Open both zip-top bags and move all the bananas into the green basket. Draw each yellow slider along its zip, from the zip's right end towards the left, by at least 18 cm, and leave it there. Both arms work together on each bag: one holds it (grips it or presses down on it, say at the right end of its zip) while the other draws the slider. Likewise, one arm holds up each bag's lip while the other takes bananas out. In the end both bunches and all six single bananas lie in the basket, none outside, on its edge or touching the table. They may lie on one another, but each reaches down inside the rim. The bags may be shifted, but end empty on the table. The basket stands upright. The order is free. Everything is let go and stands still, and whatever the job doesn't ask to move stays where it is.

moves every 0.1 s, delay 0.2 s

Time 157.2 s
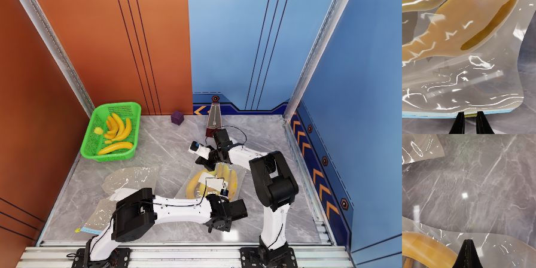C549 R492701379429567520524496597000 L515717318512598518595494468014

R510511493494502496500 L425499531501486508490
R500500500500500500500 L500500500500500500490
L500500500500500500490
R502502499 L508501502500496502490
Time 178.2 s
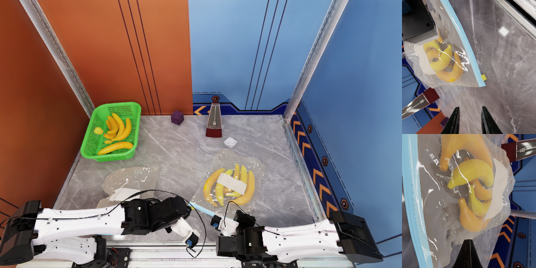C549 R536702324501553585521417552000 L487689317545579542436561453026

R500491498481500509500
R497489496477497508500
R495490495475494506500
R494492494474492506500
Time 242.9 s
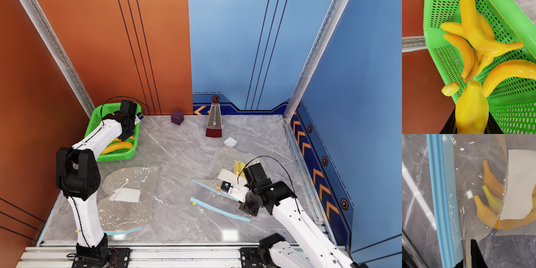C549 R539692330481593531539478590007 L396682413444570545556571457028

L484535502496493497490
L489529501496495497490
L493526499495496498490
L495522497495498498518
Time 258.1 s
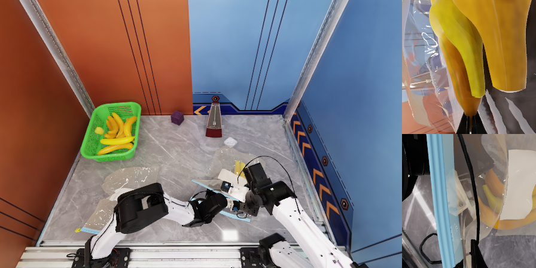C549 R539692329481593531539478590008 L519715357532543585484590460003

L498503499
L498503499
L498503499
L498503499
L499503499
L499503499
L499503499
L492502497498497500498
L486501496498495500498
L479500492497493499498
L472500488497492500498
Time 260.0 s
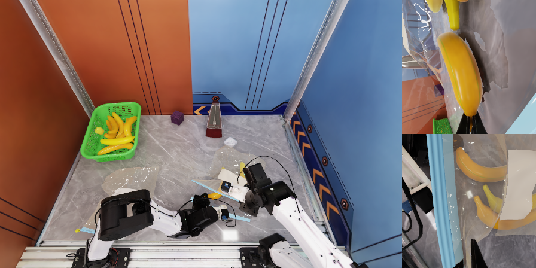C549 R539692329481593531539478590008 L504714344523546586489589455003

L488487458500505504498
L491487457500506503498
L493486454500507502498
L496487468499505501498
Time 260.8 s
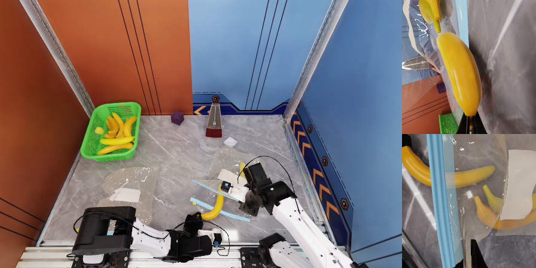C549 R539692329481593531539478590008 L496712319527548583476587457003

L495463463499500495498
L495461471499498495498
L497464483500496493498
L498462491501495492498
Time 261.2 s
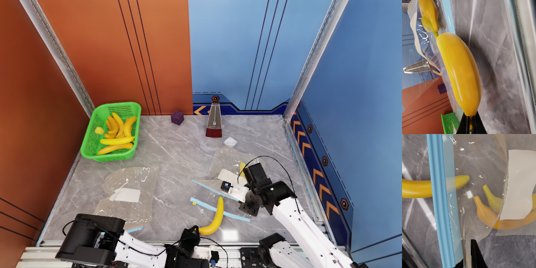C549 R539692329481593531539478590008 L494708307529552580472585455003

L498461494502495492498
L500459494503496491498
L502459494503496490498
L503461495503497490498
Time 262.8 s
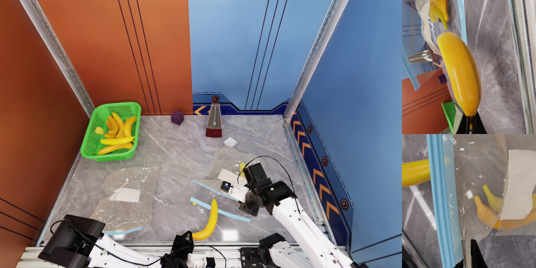C549 R539692329481593531539478590008 L490697302525552582477585453003

L504494500
hold
hold
L500502500
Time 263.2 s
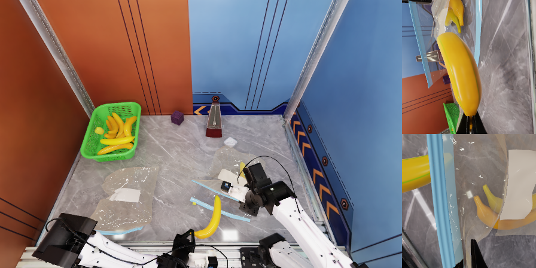C549 R539692329481593531539478590008 L491692302528548583482587455003

L500502500
L500502500
L500502500
L500502500
L500502500
L500502500
hold
L494489497497500502498
L488475495495500503498
L483463492492500503498
L484467493492501502498
L479468496491500503498
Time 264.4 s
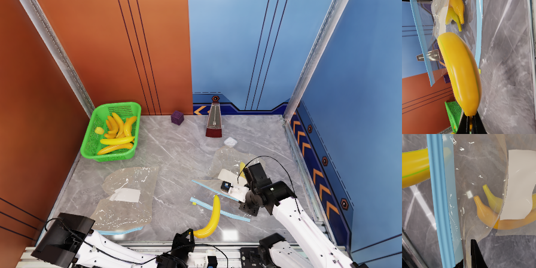C549 R539692329481593531539478590008 L490687301527551582481586453003

L475472500491499506498
L472467501490499506498
L477473501491499504498
L476473506491498504498
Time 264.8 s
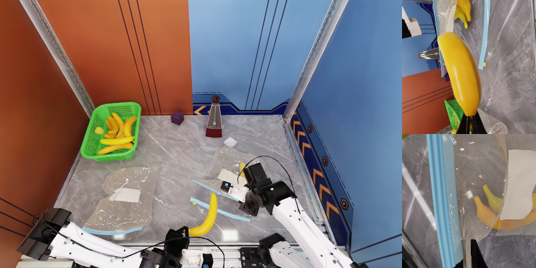C549 R539692329481593531539478590008 L486675300527557578479582447003

L476474512490497505498
L475469517489497506498
L479475512491499504498
L483477516492499504498
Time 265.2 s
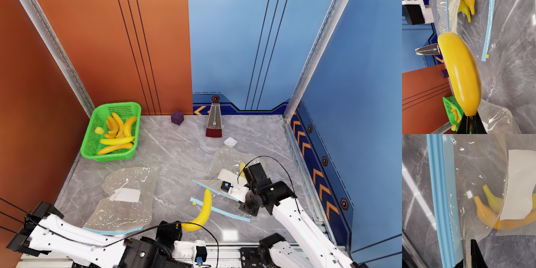C549 R539692329481593531539478590008 L480664304523563574481577439003

L485481522492499505498
L488477529492498504498
L491481520493500502498
L492483521494501501498
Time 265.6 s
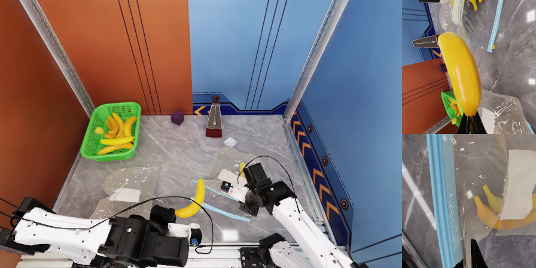C549 R539692329481593531539478590008 L476657312518568571482574435003

L493486526494501501498
L493485535494499500498
L497486525495501499498
L498488524496501498498
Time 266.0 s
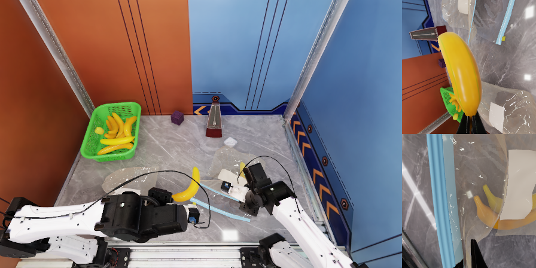C549 R539692329481593531539478590008 L472652323512571569485570431003

L496490527496501499498
L493490535496499499498
L497492526497500498498
L498495525497501499498
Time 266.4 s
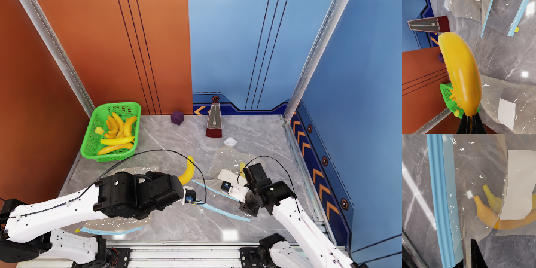C549 R539692329481593531539478590008 L468649332508573568487569428003

L496498529496501499498
L491498537496498499498
L496497528497500498498
L497498526498501498498
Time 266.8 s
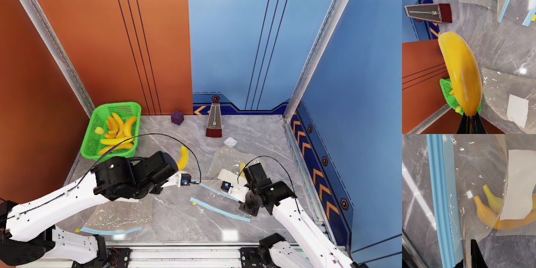C549 R539692329481593531539478590008 L463647343503574567490567426003

L494499529498501498498
L488499536498499498498
L494498529498500497498
L495499528498502497498
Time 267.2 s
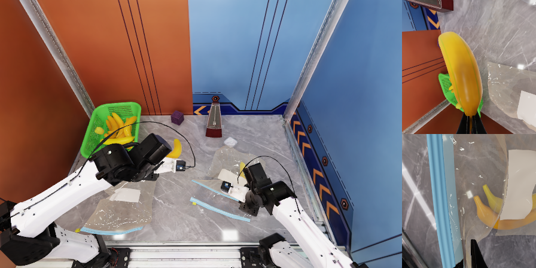C549 R539692329481593531539478590008 L456647353497576565493565424003

L492499530498502496498
L485500536499500497498
L492499528499501496498
L493500528500502496498
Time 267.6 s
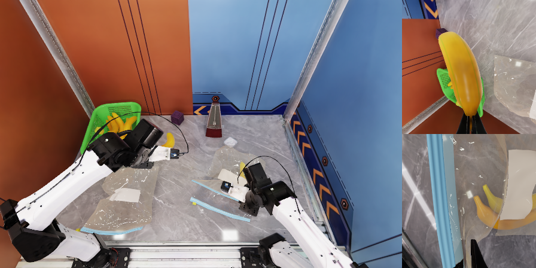C549 R539692329481593531539478590008 L450648361494578563496563422003

L491500530500502496498
L484501536500500496498
L491499529501501496498
L491500529501502495498
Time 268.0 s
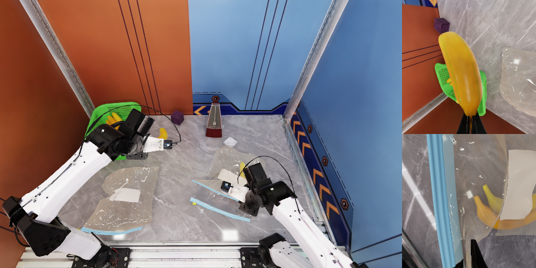C549 R539692329481593531539478590008 L443649370491579561499561421003

L489500531502502495498
L482500537502501495498
L488500531502502496498
L489500530502503496498
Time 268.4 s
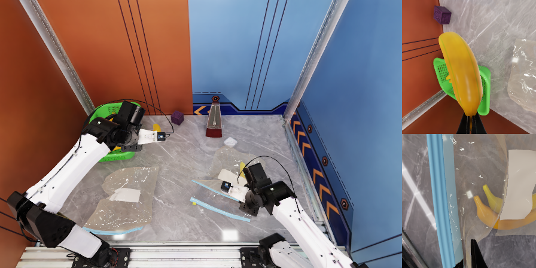C549 R539692329481593531539478590008 L434651378488579560503560420003

L488500531503503495498
L480501536504502495498
L486501530504502495498
L487501530504503496498
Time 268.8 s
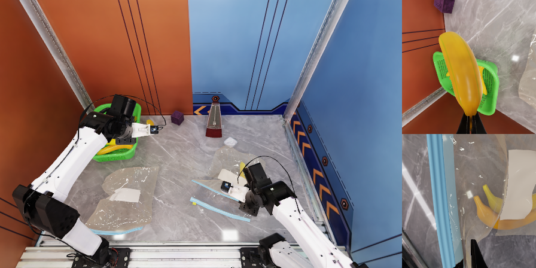C549 R539692329481593531539478590008 L425653387486580558506560420003

L486500531505504496498
L479500536505503495498
L484500530505503496498
L484501530505504496498
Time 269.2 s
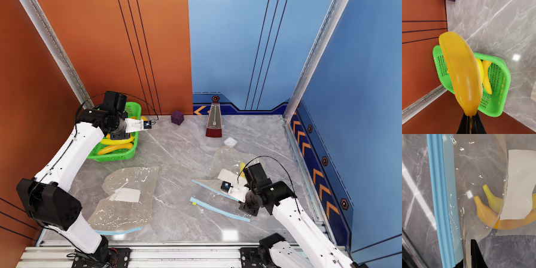C549 R539692329481593531539478590008 L416655394485580558508560420003

L483501530506504496498
L476502534506503496498
L481501529506503496498
L482501529507504496498
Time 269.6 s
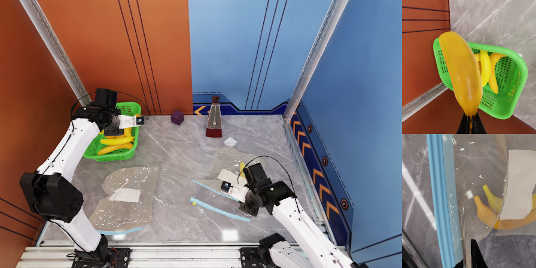C549 R539692329481593531539478590008 L407658401484579559510561421003

L481502529507504496498
L474503532508504497498
L480502528507503497498
L480502527507504497498
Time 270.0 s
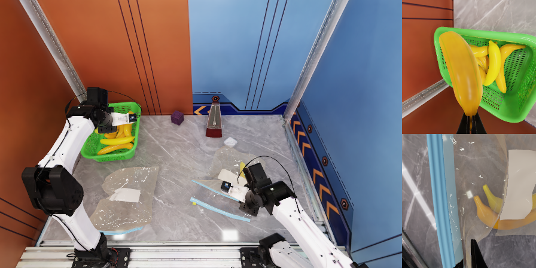C549 R539692329481593531539478590008 L398661407483578560512562422003

L479501528509504497498
L471502530510504498498
L477502526508504498498
L477504525508504498498
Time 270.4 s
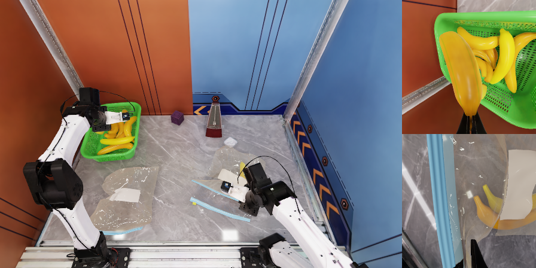C549 R539692329481593531539478590008 L390663411482577562513564424003

L477505526509505498498
L471505528511504499498
L476503524510504499498
L476506523510504499498
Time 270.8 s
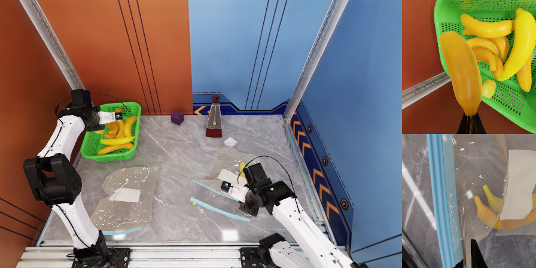C549 R539692329481593531539478590008 L378668416480574564514567427003

L476509522510504499498
L470514523510504500498
L476514519508504500498
L479523515507503499498
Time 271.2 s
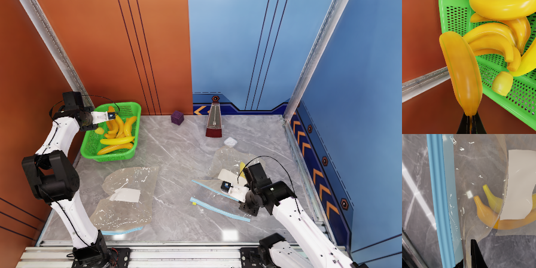C549 R539692329481593531539478590008 L369670420478570568514571431003

L482528513507503499498
L479534513507502499498
L483526512506502499498
L492529508504501498498
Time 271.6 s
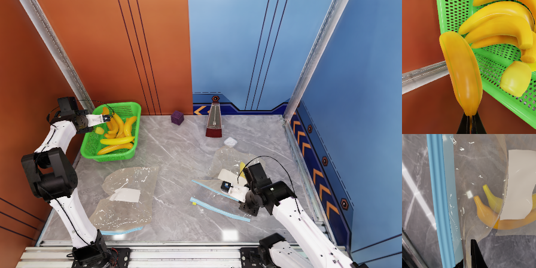C549 R539692329481593531539478590008 L360679422476568569515573433003

L502532503502500497498
L505526503502501497498
L507526500500500496498
L509523500500499496498
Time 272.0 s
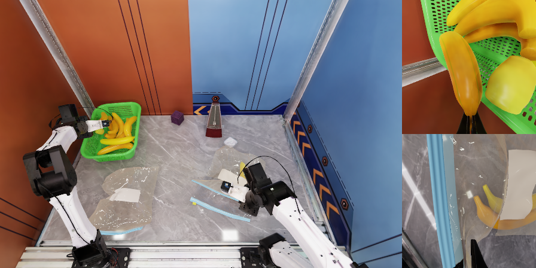C549 R539692329481593531539478590008 L358688421475570567517571432003

L509518500500499497498
L507513502
L507507505502501498517
L507506505503502498517
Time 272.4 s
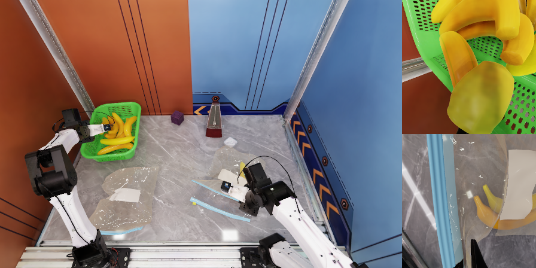C549 R539692329481593531539478590008 L358691419474571565520570431003

L507506505503502497512
L507507505502503497500
L507506504502503497500
L507505503501503498500
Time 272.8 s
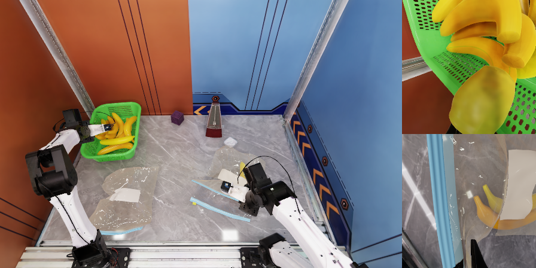C549 R539692329481593531539478590008 L358691420473571566520571432018

L506497497
L506486492
L504474489
L503461487
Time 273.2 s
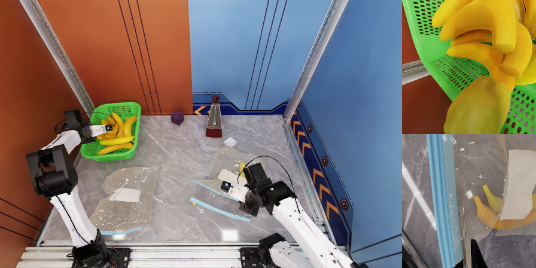C549 R539692329481593531539478590008 L360693420476571566520570432018

L503445485
L502433485
L501441490503500501500
L501440489503500501500
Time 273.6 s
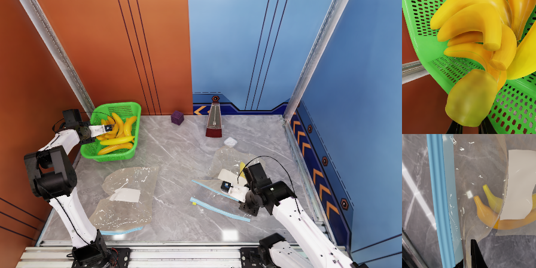C549 R539692329481593531539478590008 L361685417477572565521569431018

L501446486
L502447484
L501454486
L501455485
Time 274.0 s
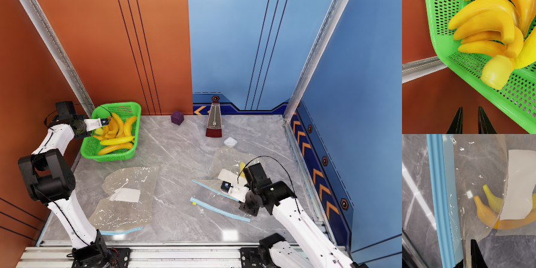C549 R539692329481593531539478590008 L362675416477572565521569431018

L501459485
L501459486
L501458487503500502500
L500459487504500502500
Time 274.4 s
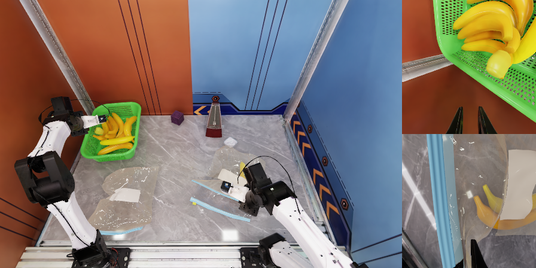C549 R539692329481593531539478590008 L363670413478573565521568430018

L500461488504500502500
L500462489504500502500
L500463490504500502500
L500463490504500502500
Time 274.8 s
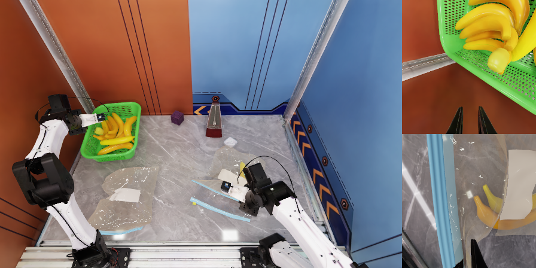C549 R539692329481593531539478590008 L363667412478573565521568430018

L500464490504500502500
L499466491504500502500
L499468491504500502500
L499470492504500502500
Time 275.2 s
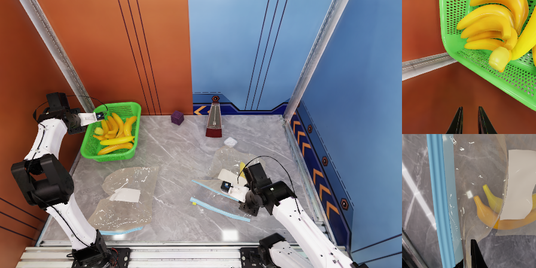C549 R539692329481593531539478590008 L363665411478573565521568430018

L499470492504500502500
L499470493504500502500
L498470493504500502500
L499472494504500502500
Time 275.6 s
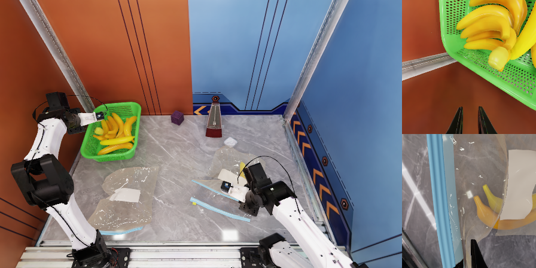C549 R539692329481593531539478590008 L364665411478574564521568430018

L500482496503500502500
L500496498
L499506500
L499509501
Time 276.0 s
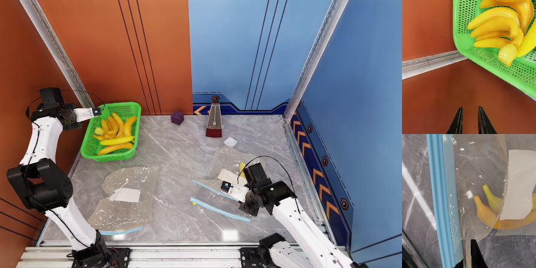C549 R539692329481593531539478590008 L364655410477569568520572434018

L499509501
L499509501
L498508501
L499508501
L499508501
L499508501
L499508501
L499507501
L499504501
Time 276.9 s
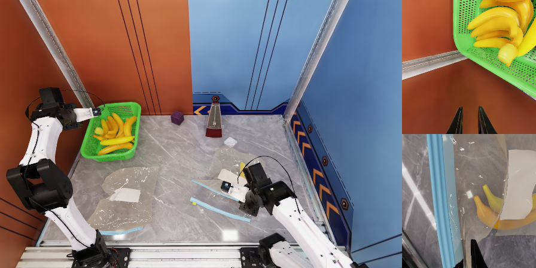C549 R539692329481593531539478590008 L364656410477570568519572433018

hold
hold
hold
hold
